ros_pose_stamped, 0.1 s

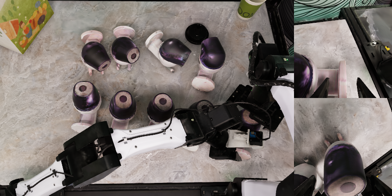R 217 -335 127, -11 -13 -99, -65 -74 17, 93. L 129 -310 68, -26 -74 -61, -96 27 9, 47. Camera -1 -21 828, 37 -3 -93, -1 -100 2
right_pose: {position: {x: 0.2168, y: -0.3350, z: 0.1268}, orientation: {x: 0.933, y: -0.349, z: -0.029, w: 0.080}}
right_gripper: {position: 0.0933}
left_pose: {position: {x: 0.1294, y: -0.3101, z: 0.0680}, orientation: {x: 0.559, y: -0.704, z: 0.233, w: 0.372}}
left_gripper: {position: 0.0470}

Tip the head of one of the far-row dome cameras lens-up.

right_pose: {position: {x: 0.2141, y: -0.3369, z: 0.1248}, orientation: {x: 0.933, y: -0.349, z: -0.031, w: 0.083}}
right_gripper: {position: 0.0938}
left_pose: {position: {x: 0.1304, y: -0.2936, z: 0.1177}, orientation: {x: 0.557, y: -0.706, z: 0.238, w: 0.368}}
left_gripper: {position: 0.0477}
